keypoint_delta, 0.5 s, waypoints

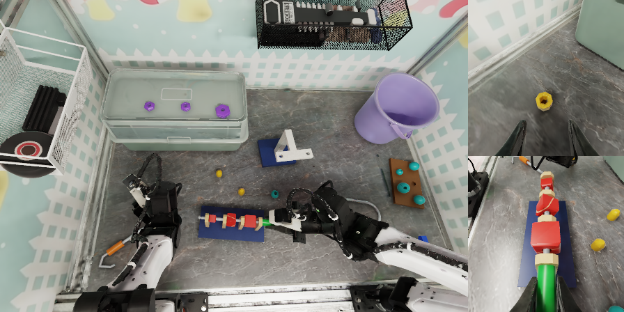R 148 665 89, -82 57 6, 6 -1 100, 19. L -230 711 182, -59 58 56, 69 0 73, 40. Camera 750, 6 91 40, 100 -7 0

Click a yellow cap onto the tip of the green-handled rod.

R500500499501500521499500483 L498500499501499502496499495
